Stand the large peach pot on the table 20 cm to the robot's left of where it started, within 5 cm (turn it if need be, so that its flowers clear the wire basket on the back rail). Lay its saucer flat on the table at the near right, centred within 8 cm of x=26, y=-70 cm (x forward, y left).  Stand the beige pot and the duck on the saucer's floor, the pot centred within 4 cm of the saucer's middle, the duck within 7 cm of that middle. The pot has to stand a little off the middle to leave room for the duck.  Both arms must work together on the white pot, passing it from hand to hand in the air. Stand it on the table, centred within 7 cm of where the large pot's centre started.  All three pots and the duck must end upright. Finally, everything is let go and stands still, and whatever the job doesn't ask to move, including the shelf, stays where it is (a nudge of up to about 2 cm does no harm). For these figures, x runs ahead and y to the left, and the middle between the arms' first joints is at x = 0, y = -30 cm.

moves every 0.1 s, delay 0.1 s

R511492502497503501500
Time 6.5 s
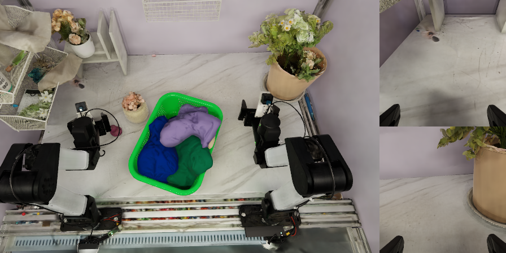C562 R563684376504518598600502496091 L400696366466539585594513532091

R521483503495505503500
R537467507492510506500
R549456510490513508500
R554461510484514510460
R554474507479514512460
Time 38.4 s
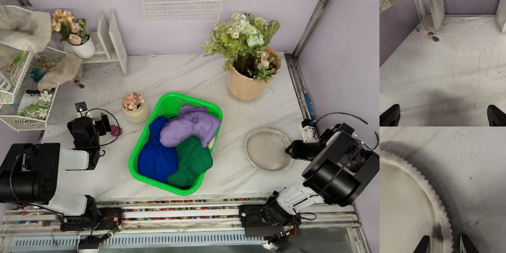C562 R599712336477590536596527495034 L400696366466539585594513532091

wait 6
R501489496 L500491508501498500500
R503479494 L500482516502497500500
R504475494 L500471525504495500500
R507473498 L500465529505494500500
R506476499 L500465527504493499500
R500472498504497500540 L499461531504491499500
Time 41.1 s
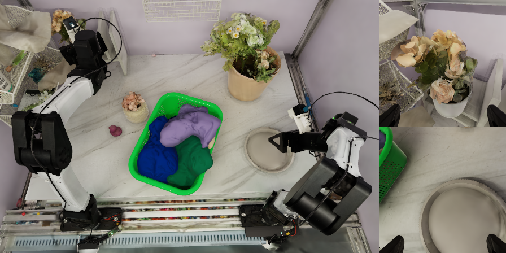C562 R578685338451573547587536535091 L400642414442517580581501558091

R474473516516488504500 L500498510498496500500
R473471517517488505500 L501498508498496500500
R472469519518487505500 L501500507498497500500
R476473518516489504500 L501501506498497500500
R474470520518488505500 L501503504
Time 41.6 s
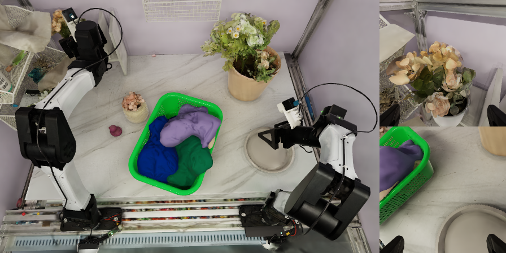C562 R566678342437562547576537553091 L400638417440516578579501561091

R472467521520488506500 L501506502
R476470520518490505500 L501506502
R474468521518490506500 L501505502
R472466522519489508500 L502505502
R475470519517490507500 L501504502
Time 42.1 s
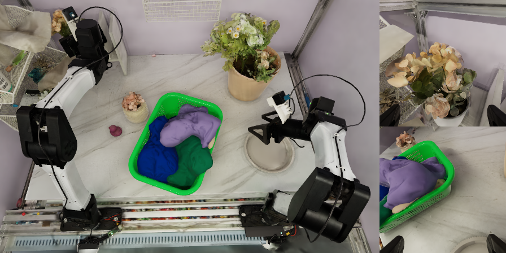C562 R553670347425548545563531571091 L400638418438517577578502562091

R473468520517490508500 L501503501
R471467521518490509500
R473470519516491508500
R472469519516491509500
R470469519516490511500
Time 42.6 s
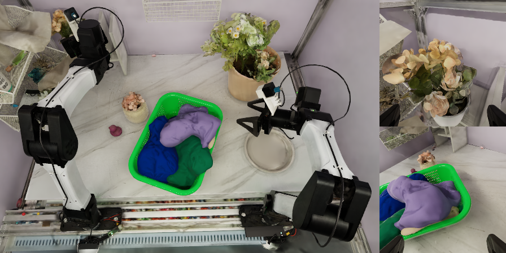C562 R542662352415534541550523583091 L400639418438518576578502563091

R472473516515491510500
R471471518516491511500
R469470520516491511500
R472472519515491510500
R474472518515492510500
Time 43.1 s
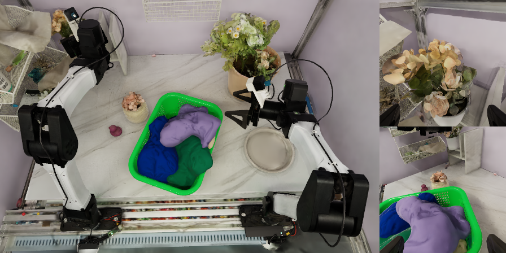C562 R531656356408519534537517591091 L400639418438518576578502563091

R478472516514494509500
R479474514513494508500
R482476512512495507500
R485478510511496506500
R488481509510498506500
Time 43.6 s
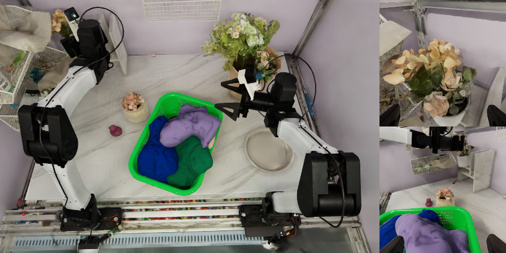C562 R522650361404505526527510596091 L400639418438518576578502563091

R489482508509498505500
R491484507508499505500
R492487506507499504500
R492487506506499504500
R492487506506499504500
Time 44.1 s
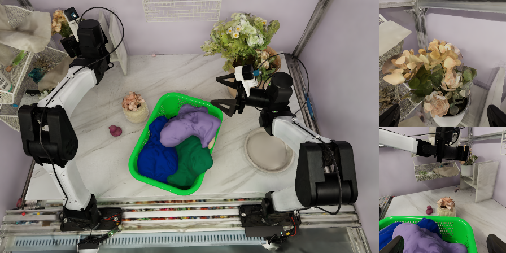C562 R519647362403500523523506597091 L400639418438518576578502563091

R493488507506500503500
R495488506506501503500
R497488506505501502500
R498489506505502502500
R498490506504502502500
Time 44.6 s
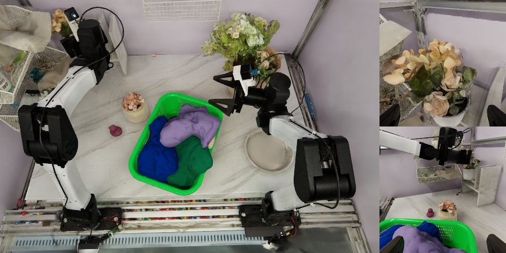C562 R517646362402498521521504598091 L400639418438518576578502563091

R498491506504502501500
R498491506504502501500
R499492506503501501500
R500494506503502501500
R500496504
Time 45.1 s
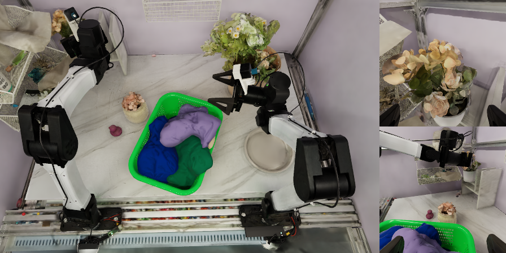C562 R516644363402496521521502598091 L400639418438518576578502563091

R501498502
hold
hold
hold
hold
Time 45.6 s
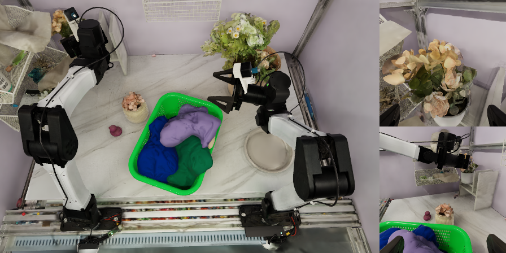C562 R516644364403496522522501597091 L400639418438518576578502563091

L495503507
L490506514
L486509520
L482513522
L481510520
L483505519
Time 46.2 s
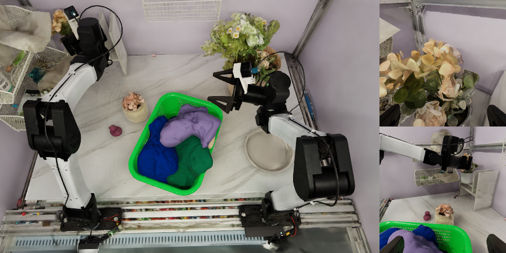C562 R516644364403496522522501597091 L397642424437518576577502563091

L484500519
L485499518
L486503516
L487507513497502500500
L489509511496502500500
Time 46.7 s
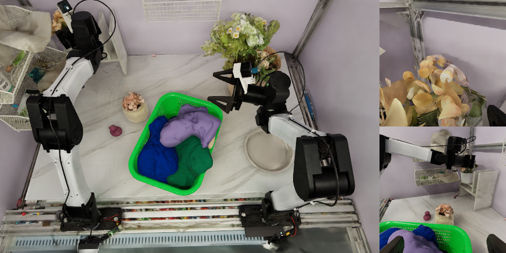C562 R516644364403496522522501597091 L391640431437515576577499564091

L491509509496501501500
L491508509496501501500
L493508506496501501500
L492509506496501501500
L492508506496501501500
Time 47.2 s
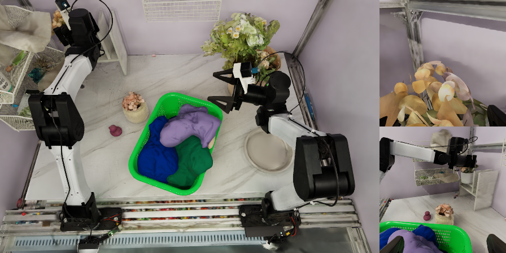C562 R516644364403496522522501597091 L389641434438515577577499563091

L492508507496501500500
L493509505496501500500
L495509502496501500500
L496509501496501500500
L497509500496501500500
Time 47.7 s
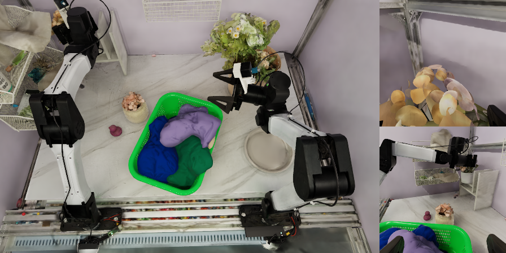C562 R516644364403496522522501597091 L387640436438515577578499563091

L496508500496501500500
L496508501496501500500
L497507500497500501495
L498505500498500501495
L499503500499500501492
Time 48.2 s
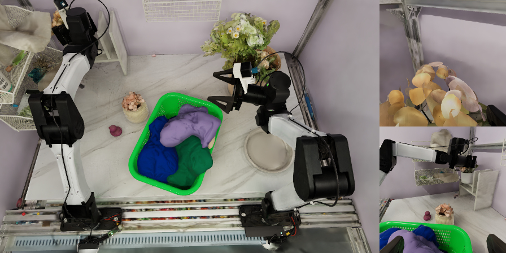C562 R516644364403496522522501597091 L387642436438517577578501563088

L500502500499500500492
L500502500499500500492
L501502500500500500492
L501501501500500500492
L502501501500500500492
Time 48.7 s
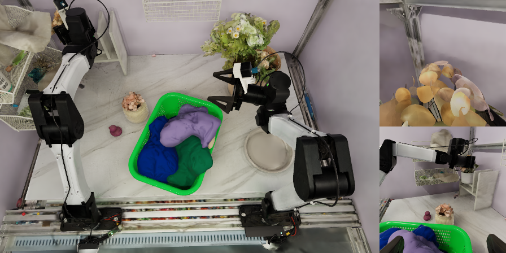C562 R516644364403496522522501597091 L386642436438518576578501563076

L501501501500500500495
L501501501500500500495
L501501501500500500506
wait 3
L503493496501500500500
L505486493502501500500
L511476486503503500500
L516466479504505500500
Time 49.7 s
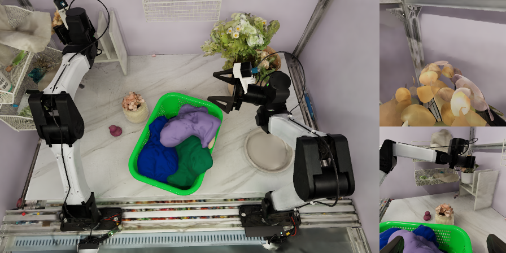C562 R516644364403496522522501597091 L386642436438518577578501563076

L525457469503510500500
L532448463504514500500
L534442460505517500500
L534437459508518500500
L531439462509518500500
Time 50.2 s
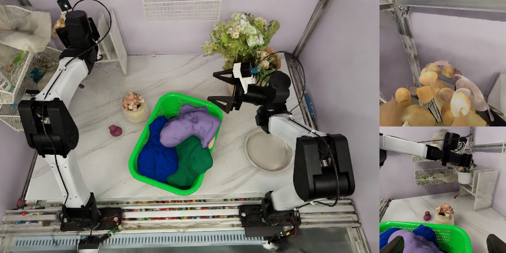C562 R516644364403496522522501597091 L397636426451522584587503550076

L533448462508519500500
L536455463507522500500
L533462468507520500500
L536466469507522500500
L539468468508524500500
